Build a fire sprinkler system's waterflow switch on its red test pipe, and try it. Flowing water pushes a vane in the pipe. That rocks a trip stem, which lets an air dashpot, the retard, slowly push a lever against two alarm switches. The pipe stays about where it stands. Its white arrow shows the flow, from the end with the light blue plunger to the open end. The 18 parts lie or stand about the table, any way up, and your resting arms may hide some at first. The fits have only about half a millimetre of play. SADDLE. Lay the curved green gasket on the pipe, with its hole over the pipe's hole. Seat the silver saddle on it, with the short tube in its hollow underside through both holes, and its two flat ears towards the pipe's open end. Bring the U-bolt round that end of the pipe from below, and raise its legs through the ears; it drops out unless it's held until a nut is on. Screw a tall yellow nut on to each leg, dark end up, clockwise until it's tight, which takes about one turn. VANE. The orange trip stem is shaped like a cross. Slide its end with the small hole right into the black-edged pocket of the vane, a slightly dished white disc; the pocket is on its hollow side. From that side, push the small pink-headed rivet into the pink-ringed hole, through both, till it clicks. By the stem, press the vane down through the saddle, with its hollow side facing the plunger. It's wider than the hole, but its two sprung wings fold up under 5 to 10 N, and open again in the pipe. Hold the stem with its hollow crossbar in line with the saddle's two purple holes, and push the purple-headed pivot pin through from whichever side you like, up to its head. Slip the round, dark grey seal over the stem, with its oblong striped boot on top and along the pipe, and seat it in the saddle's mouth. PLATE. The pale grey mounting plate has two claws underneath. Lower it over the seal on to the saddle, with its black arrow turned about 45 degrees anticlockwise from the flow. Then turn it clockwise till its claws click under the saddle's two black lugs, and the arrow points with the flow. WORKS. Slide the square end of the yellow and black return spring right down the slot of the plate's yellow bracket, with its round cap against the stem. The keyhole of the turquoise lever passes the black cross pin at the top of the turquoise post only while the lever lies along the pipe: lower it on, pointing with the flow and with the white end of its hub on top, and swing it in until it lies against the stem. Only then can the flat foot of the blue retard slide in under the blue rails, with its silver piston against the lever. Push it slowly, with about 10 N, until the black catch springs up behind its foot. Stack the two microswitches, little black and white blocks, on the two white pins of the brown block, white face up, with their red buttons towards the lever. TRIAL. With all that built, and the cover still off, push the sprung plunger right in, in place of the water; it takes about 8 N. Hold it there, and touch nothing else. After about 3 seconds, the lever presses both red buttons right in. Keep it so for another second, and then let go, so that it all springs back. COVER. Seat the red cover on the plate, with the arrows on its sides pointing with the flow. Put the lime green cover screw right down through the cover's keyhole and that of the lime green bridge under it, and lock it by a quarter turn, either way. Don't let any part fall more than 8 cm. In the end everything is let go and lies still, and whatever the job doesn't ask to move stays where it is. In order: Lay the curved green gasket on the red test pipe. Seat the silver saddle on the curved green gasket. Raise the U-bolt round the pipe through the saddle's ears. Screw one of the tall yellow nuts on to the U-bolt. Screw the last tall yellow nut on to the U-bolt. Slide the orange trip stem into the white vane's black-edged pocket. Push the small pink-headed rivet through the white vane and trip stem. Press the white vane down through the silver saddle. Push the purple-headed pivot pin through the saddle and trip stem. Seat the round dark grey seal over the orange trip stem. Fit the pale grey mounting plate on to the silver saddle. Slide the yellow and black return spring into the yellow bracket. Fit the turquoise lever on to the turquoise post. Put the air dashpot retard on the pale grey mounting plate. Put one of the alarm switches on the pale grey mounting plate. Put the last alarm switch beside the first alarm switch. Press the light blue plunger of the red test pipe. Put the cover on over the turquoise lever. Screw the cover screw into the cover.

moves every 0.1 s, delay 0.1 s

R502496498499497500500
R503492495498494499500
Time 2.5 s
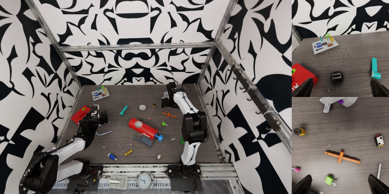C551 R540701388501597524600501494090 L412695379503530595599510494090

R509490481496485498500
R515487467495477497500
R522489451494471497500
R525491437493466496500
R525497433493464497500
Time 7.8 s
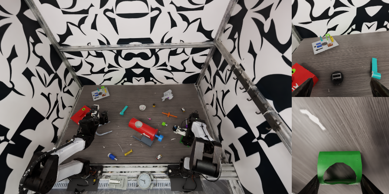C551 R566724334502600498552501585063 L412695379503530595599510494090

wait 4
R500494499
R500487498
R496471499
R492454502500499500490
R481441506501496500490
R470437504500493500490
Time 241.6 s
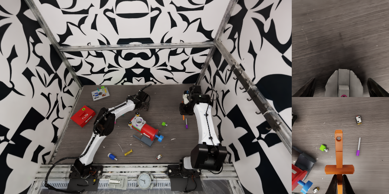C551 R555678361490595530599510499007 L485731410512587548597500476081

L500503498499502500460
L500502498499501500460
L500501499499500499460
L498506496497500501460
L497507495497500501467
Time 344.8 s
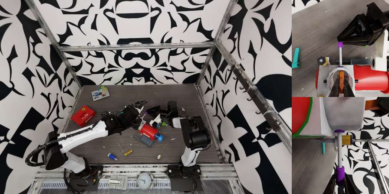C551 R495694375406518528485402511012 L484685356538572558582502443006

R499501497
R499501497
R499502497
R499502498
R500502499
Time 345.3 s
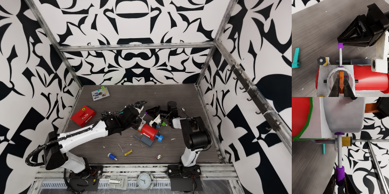C551 R495694374406518528485402511012 L484685356538572558582502444006

hold
hold
R499501498
R498501496
R497501495
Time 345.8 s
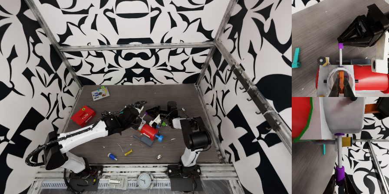C551 R495694374406518528484402512012 L484685356538572558582502444006

R496501494
R496501494
R496501494
R496500494
R497501494
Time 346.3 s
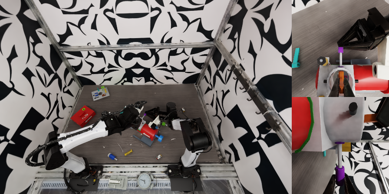C551 R493694371406519528484402513012 L484685356538572558582502444006

R497501494
R497501495
R496501494
R496501494
R496501494
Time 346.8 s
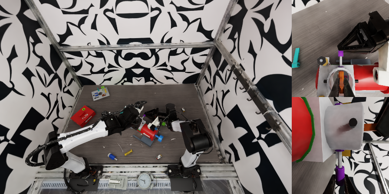C551 R492694369406519528484402513012 L484685356538572558582502444006

R496501494
R496501494
R496501494
R496501494
R496501494
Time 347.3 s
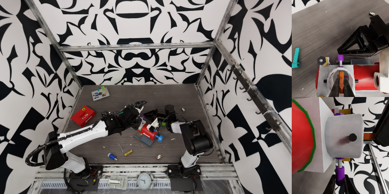C551 R491694367406519528484402513012 L484685356538572558582502443006

R497501495
R498501497
R499501498
hold
hold
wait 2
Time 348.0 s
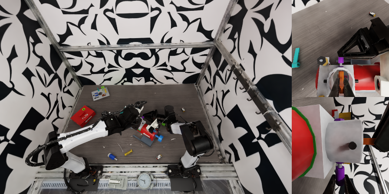C551 R490694366406519528484402513012 L484685356538572558582502443006

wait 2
R499501499
R498501498
R498501497
R497501497
R497501496
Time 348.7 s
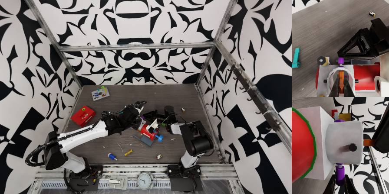C551 R490694365406519529484402512012 L484685356538572558582502443006

R497501496
R497501496
R497501496
R497501496
R498501497
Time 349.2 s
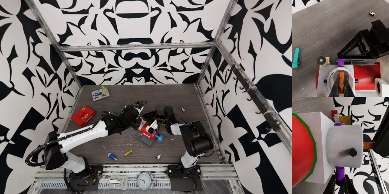C551 R489694365406518528485402512012 L484685356538572558582502443006

R498501498
R499500498
R499501499
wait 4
R499500499499500501514 L501500501500500499518
R499500499499500501511 L501500500500500499518
R499500499499499501509 L501500500500500500514
R502497505 L499502499
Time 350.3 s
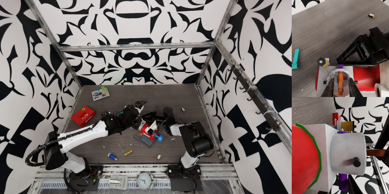C551 R488695363406519527484402513023 L485684357539571558583501444022

R502496505 L498503499
R502496505 L498503499
R507496504 L496498496
R511495502502501501500 L494492493
R516494500 L491481489
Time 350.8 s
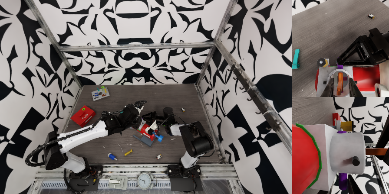C551 R489695363405519526485402514023 L485684356539571558583501444022

R520494499 L489472485
R524493498500502499500 L483467491497496501500
R526494499498503499500 L476469499494492503500
R528495498489508498500 L458484513491488505506
R529496496479513498500 L441500521488485507506
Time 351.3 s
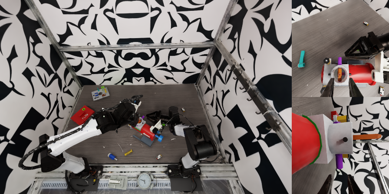C551 R497692363406518529486402517023 L482668355541569560584498445024

R532496495470519499500 L430522526485484509509
R536499496463524500500 L431529523485485507506
R539504500458528500500 L436532520486488505508
R540506501455531500500 L439537519487490504505
R540503503455532501500 L442544519487492504507
